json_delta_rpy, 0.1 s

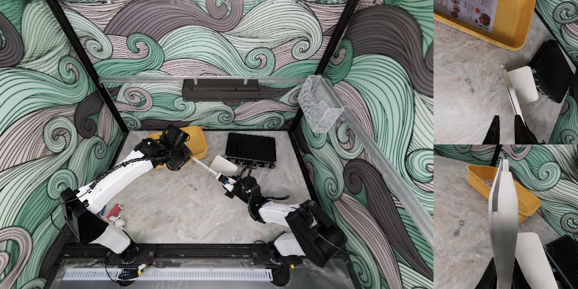R 293 -79 142, 69 67 -27, 71 -56 43, 14. L 332 79 252, 52 -22 -83, 47 -74 48, 15. Camera -127 -56 888, 64 0 -76, 0 -100 0

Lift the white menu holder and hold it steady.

{"right": {"position": {"x": -0.3, "y": -0.1, "z": -0.3}, "grip": 0.00}, "left": {"position": {"x": -1.5, "y": -13.4, "z": 2.5}, "rotation": {"roll": -1.9, "pitch": 1.8, "yaw": 0.7}, "grip": 0.15}}
